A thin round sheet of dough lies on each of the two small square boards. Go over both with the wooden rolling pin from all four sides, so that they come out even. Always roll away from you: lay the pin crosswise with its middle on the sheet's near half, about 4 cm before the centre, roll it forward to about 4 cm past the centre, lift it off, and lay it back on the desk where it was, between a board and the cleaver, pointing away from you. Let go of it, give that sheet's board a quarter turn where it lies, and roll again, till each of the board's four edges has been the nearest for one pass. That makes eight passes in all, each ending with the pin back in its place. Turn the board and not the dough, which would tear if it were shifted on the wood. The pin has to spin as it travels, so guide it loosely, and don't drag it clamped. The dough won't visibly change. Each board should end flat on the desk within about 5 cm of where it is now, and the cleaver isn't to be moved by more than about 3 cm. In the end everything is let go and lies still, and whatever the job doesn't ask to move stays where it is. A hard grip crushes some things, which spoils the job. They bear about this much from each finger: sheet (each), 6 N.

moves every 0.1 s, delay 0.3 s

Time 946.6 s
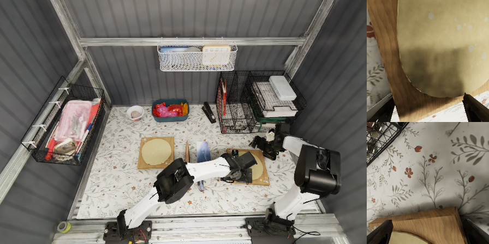C551 R596718377477589539583539460088 L562721338537591518592467478088

R486507492495497502500 L515492490497500492500
R490506490494498502500 L510492492496501494500
R494504490494499501500 L506492493494503496500
R497503490494499501500 L503492494493503497500
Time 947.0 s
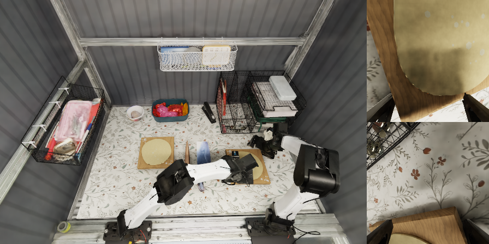C551 R595718379477589540584539463088 L563721337538590520592465481088

R499502489494499500500 L500492495492503498500
R501501490494499500500 L498492494492503500500
R503501490495500499500 L495492495493504501500
R504501490495501499500 L493492498494503502500
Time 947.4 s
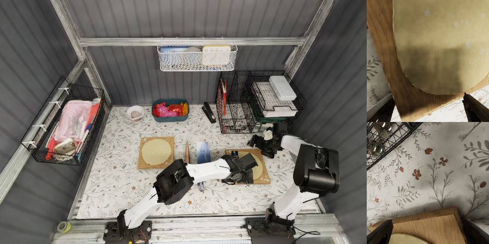C551 R594717379476589540585539464088 L563720337539590517592464482088

R506502489495501498500 L491494500494503503500
R506502490495501498500 L493494501496503502500
R505502490495501498500 L497494500497503501500
R504503491495501499500 L498497498498502501500
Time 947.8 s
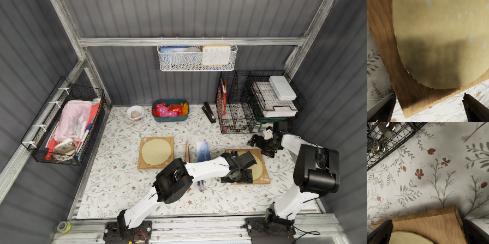C551 R594716379476589539585539465088 L562720335539592510592463483088

R503504490495501499500 L500496497
R503504490495502499500 L501496498
R503505490495502499500 L501495498
R503504491496502498500 L501497499
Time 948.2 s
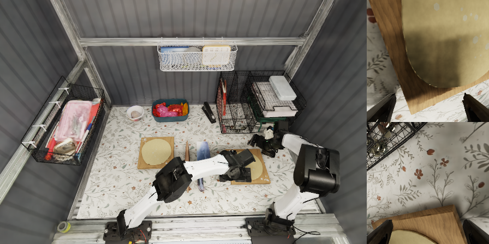C551 R595716379476589539585539465088 L560719336537592508592464483088

R504503493497502498500
R503503495498501498500
R503502497
R501501498
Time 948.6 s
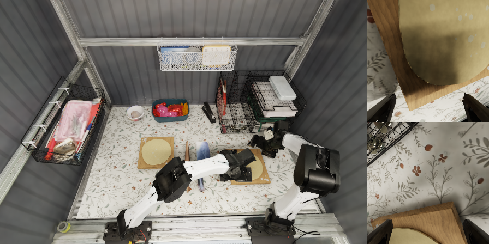C551 R595716378476590537585538464088 L561718336538592507592464483088

hold
hold
hold
hold
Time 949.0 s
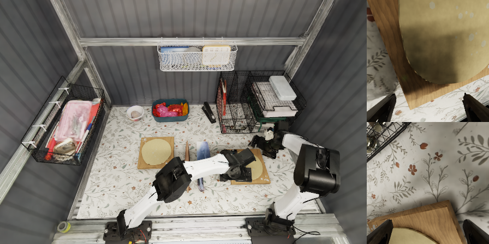C551 R596717377477591535586536463088 L560718335538592507592464482088

R499496499 L500496500
R499492499 L500491500
R492483498499499500500 L491480501501501501500
R486473498499498499500 L481471501501502502500
R476471499500497498500 L466471502502504504500
R469474500500496497500 L457469504504505504500
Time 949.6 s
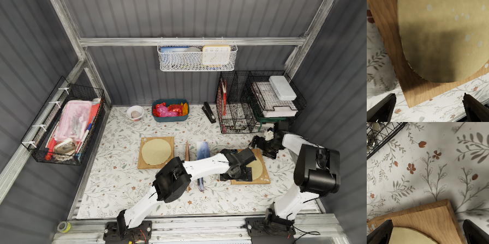C551 R596717376477591534586535462088 L561716336538592507591464482088

R465481497498496497500 L450475503504506505500
R476488497498498498500 L463486501503505504500
R477490498498499497500 L462495501504505505500
R475491499499499497500 L459500501504506506500
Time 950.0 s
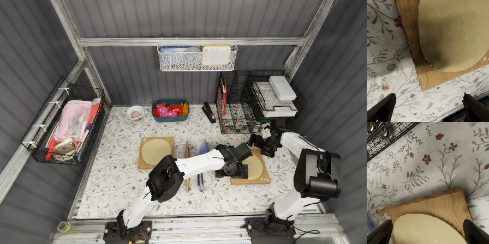C551 R589711374478592532588533465088 L552709337536593507592467479088

R468491499499497496500 L452500502505507507500
R474490501500498497500 L465495506506505504500
R475489502500498497490 L465493507506505503500
R474490502500499497490 L462495505506506504500
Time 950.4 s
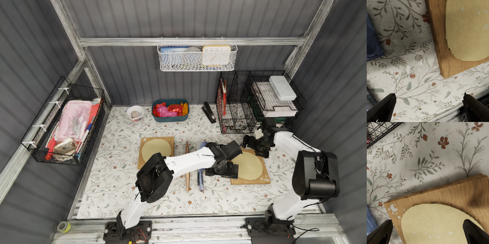C551 R580710372479594526590529467088 L540708337531595506592472473088

R469491500500498496495 L453498504506507505500
R474493500500498498500 L463497505506505504500
R475494500499499497491 L464497505506506504500
R474494500499499497491 L463498504506507504500
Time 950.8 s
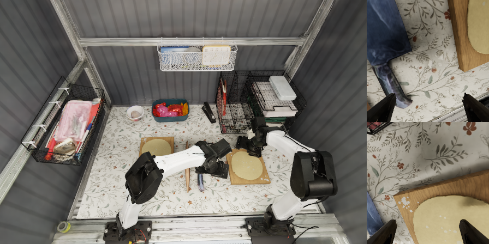C551 R571710371481595524592526471078 L528707338527596507592476468088

R469495500498498496495 L454500504506507506500
R473498500498498497500 L463499504506505505500
R475502499496499497492 L463497505506506504500
R474502497496499496492 L461500503506507505500
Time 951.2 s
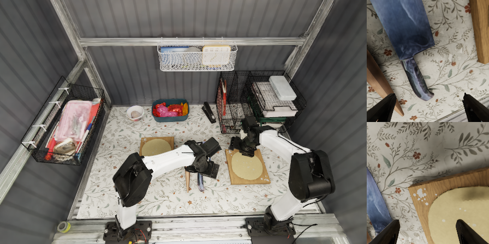C551 R563708369482596522594523475070 L517706340524597509591481462088

R468501497496498495495 L452501503505507506500
R473500498497498496500 L463500503505505505500
R474501498497498496491 L463500503505506505500
R475502497497499496492 L460501501505507506500
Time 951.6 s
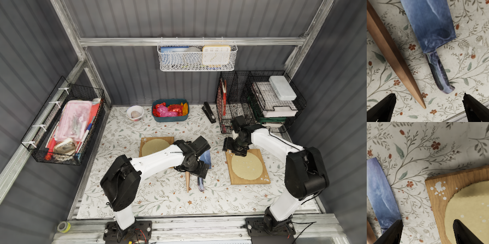C551 R554708368484597519595520478062 L505705341521597511589485457088

R469502496496498495500 L451503501505507507500
R474502496497498496500 L462501502505506506500
R474502496497498496491 L463501501505507506500
R474502496496498495491 L460503500504508507500
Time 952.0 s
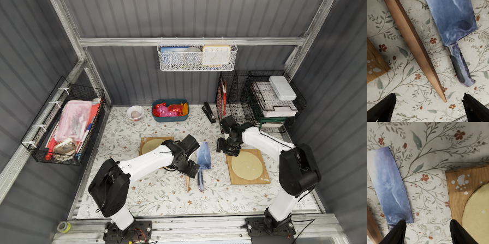C551 R545708367486598515597517481054 L493705343519597514587490453088

R468502496496498495495 L451504500504508508500
R474503496497498496500 L462502500503506507500
R475503494496498496500 L463502499503507507500
R475503494496498495500 L460504498503508507500
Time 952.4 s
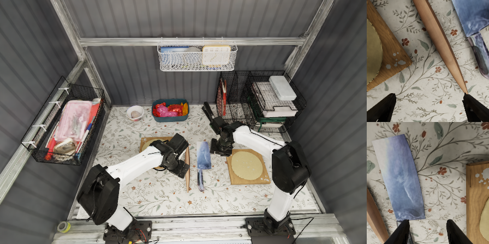C551 R536707365488599512598514485045 L482704344516597517585495448088

R469503495496497494500 L451506497503508508500
R474504494497497495500 L462504497503507507500
R476505491496498494500 L464503498503508507500
R476505492496498494500 L462505498503509507500
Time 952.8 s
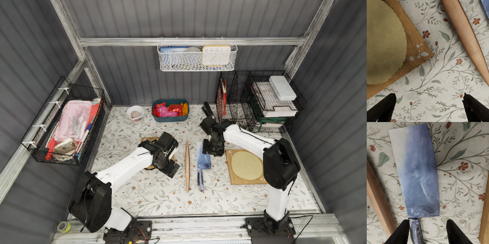C551 R527707364490599510599511488045 L470704346512597520583501444088

R471505493496497493500 L453507498503508507500
R476506493496497494500 L465505498502507506500
R479508491496498494500 L470505499503509505500
R483510491495499494500 L473506499503509505500
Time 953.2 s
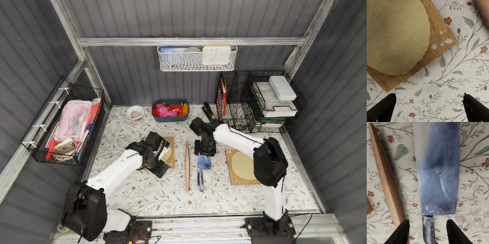C551 R517707363492599507599509492045 L457704347508597522580507440088

R481510493496498494500 L470507499503507505500
R482510492496498494500 L474506499503507504500
R485509492497498495500 L480505500503507504500
R491508493497499495500 L487506499502506503500
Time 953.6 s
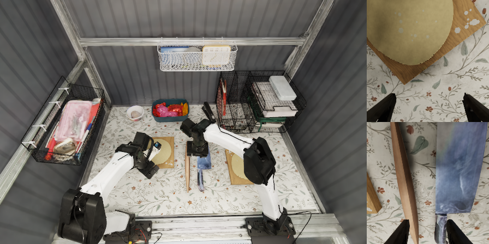C551 R509708362494600504600506495045 L446704348505597524577512437088

R493507494498499495500 L490505499501505502500
R494507495498499496500 L491505498501504501500
R493508495498499496500 L491505498
R493508495498499496500 L492506497501502500500
